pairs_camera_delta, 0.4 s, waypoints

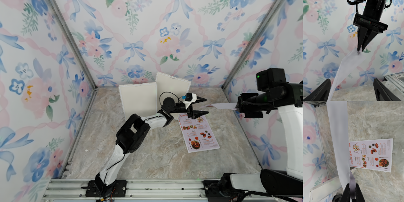R 407 37 577, 5 24 97, 0 97 -24, 8. L 276 27 640, 95 -8 -31, -10 85 -51, 70. Camera 797, 0 -63 -78

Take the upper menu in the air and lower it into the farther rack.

R: position x=+1 y=-3 z=+0 rotation rx=+1.2 ry=+1.8 rz=+7.4 grip=-8 | L: position x=+14 y=+3 z=+0 rotation rx=-0.7 ry=+0.9 rz=+2.4 grip=-1
